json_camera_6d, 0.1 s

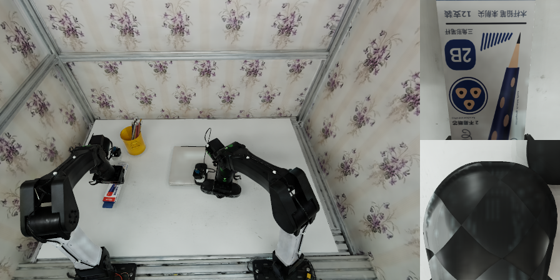R 42 194 878, -11 63 77, 16 -75 64, 63. L -392 172 914, 1 52 85, 100 4 -3, 46. Camera 876, 1 -64 -77
{"right": {"position": [0.042, 0.194, 0.878], "rotation": [-0.981, -0.192, 0.017, 0.158, -0.752, 0.640], "gripper": 0.063}, "left": {"position": [-0.392, 0.172, 0.914], "rotation": [0.056, -0.851, 0.522, 0.998, 0.045, -0.033], "gripper": 0.046}}

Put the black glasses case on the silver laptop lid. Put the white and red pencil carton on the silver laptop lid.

{"right": {"position": [0.045, 0.171, 0.885], "rotation": [-0.935, -0.326, 0.137, 0.340, -0.720, 0.605], "gripper": 0.050}, "left": {"position": [-0.365, 0.154, 0.919], "rotation": [0.025, -0.857, 0.515, 1.000, 0.023, -0.009], "gripper": 0.035}}
